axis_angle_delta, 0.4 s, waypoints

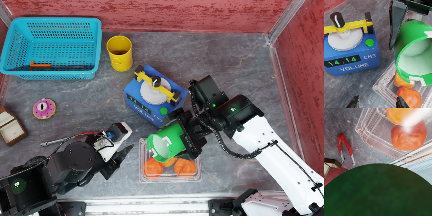R 188 -61 203, -15 63 -76, -84 -48 -24, 83. L 172 61 255, 57 -63 -53, -76 -65 -5, 34. Camera 13 2 851, 39 -6 -92, -2 -100 6

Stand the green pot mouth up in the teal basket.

right position: -0.4 0.5 -0.3; rotation: 0.74 0.52 0.43 1.7; gripper: 7.9
left position: -0.6 -1.6 0.6; rotation: -0.13 -0.36 -0.93 4.4; gripper: 3.5
